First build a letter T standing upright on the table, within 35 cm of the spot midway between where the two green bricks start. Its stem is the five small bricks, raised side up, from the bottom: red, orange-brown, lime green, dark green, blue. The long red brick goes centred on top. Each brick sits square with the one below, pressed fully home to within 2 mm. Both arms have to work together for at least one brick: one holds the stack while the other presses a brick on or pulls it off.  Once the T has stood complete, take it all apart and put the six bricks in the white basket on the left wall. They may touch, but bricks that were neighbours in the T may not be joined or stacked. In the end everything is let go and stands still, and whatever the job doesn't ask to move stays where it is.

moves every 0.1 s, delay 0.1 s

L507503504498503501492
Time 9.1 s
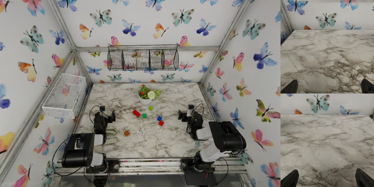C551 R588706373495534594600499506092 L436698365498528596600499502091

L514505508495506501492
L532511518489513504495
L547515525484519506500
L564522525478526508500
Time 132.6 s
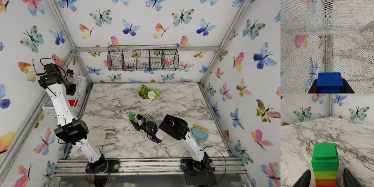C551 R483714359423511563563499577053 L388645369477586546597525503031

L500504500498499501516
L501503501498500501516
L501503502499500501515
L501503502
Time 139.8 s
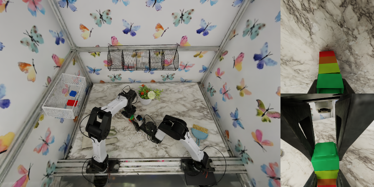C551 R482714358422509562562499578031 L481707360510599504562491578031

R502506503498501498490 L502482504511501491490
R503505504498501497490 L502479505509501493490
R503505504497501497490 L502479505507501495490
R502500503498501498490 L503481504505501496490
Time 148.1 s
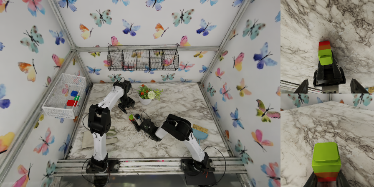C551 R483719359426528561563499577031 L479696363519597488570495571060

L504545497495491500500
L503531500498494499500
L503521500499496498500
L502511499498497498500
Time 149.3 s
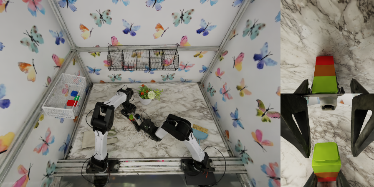C551 R483719359426528561563499577031 L481712363521597486563498578060

L498500495
L499499498
L499498500
L500498501
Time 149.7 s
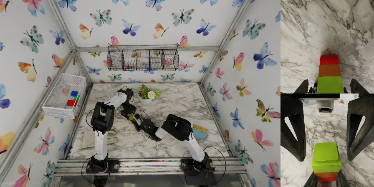C551 R483719359426528561563499577031 L481713361521596483562500578060

L500498501
L500498501
L500498501
L500498501
L500498501
L500498501
L500498501
L500498501500500500460
R500499500 L500497501500500500460
L500498501500500500460
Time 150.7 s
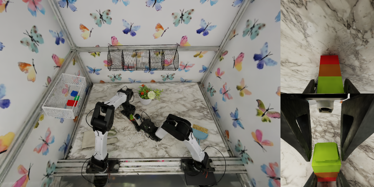C551 R483719359426528561563499577031 L481713361521596483562500578036

R500500500 L500498501500500500470
L500498501500500500470
L500499501500500500470
R500502500 L500497501504500498490
R500503500 L500496501507501495490
R500506500 L499494501511501492490
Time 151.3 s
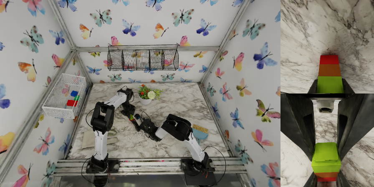C551 R482719359426528561563499578031 L481713361521596484562500578031

R501508500 L500491501513501490490
R502508501 L501489502514501489490
R503509501 L503487504514502489490
R504509501498501497490 L505485505511502491490
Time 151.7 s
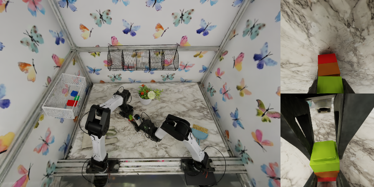C551 R481718358424525560562499579031 L479711360528596493560488579031

R505509500498502496490 L506483505509502493490
R505510500497502495490 L506483504507503495490
R505507499497501496490 L505484504506503496490
R505505500498501497490 L504490504504502497490
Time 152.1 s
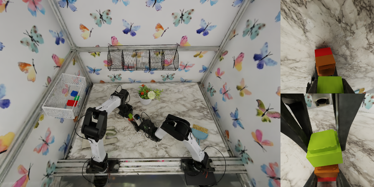C551 R481718358424525560562499579031 L480706360533594499559480578031

R504503500498501497490 L503494503503502498490
R504502500 L503495504503502498490
R504502500 L503495505504502498490
R503500500 L503495506504502498490
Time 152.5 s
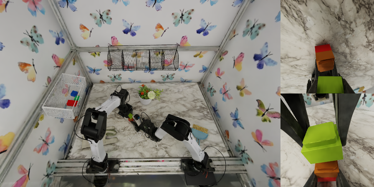C551 R481719358424527560562499579031 L480706360533594499560480578031

R503501500 L504495506504502498490
R503501500 L503495506504501498490
R503501500 L503495505503501498490
R503501500 L502496504
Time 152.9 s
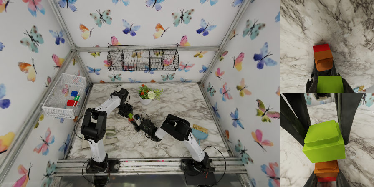C551 R481719358425527560562499578031 L480705360534594500560478577031

R503501500 L501498503
R503501500
R502501500
hold
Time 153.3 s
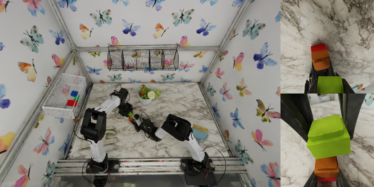C551 R482719358425529560562499578031 L481704361535593501560476576031

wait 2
R501500500500500500524 L497493504503501501490
R501500500500500500524 L493485508505502501490
R501500500500500500521 L481465522514506502490
R498495501 L469448533522510503490
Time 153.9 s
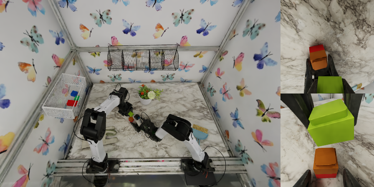C551 R483721358426531560563499578053 L480701363536593504561473574031

R496493502502500503500 L456435541529514506490
R496493501502500503500 L449431541532517509490
R498493500502500503500 L444432535533519514490
R499493499502499503500 L443434529532519518490
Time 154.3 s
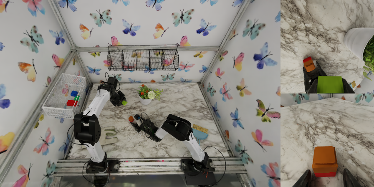C551 R483721358426531560563499578053 L466679377536588530568453557031

R501492496502499502500 L441433520531518523490
R504493494 L440429515531517526490
R506492491501498502500 L439426506530516529490
R506488491502498502500 L439425501529514532490
